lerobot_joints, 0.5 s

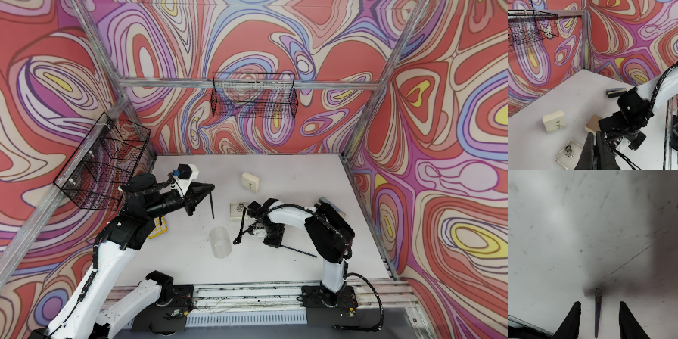R joints 47 108 67 -63 7 -25, 199 -124 25, -8 -25 -97, 96 -30 0, 36. L joints -20 48 61 -26 38 7, 229 120 385, 53 -83 -18, -84 -55 2, 5. Camera -142 -6 911, 65 -1 -76, 0 -100 2
{"right_j1.pos": 47.0, "right_j2.pos": 108.0, "right_j3.pos": 67.4, "right_j4.pos": -63.0, "right_j5.pos": 6.6, "right_j6.pos": -25.3, "right_grip.pos": 40, "left_j1.pos": -19.6, "left_j2.pos": 48.5, "left_j3.pos": 61.2, "left_j4.pos": -25.5, "left_j5.pos": 37.6, "left_j6.pos": 7.3, "left_grip.pos": 6}

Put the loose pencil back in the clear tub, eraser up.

{"right_j1.pos": 47.1, "right_j2.pos": 108.7, "right_j3.pos": 65.3, "right_j4.pos": -60.6, "right_j5.pos": 6.9, "right_j6.pos": -25.6, "right_grip.pos": 39, "left_j1.pos": -24.3, "left_j2.pos": 44.4, "left_j3.pos": 55.8, "left_j4.pos": -23.4, "left_j5.pos": 35.4, "left_j6.pos": 5.2, "left_grip.pos": 2}
